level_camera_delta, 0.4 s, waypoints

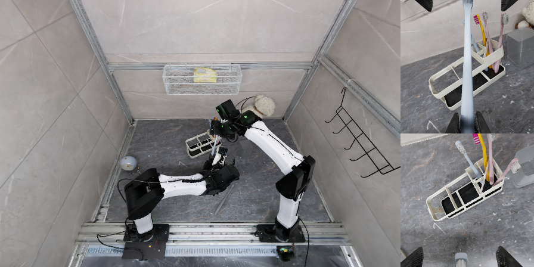R 84 612 529, -27 82 50, 95 32 -1, 74. L 56 692 439, -9 29 95, 94 33 -1, 13. Camera 877, 0 76 65, 100 1 0

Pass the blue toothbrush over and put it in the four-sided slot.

R500501500500500500440 L500500500500500500487
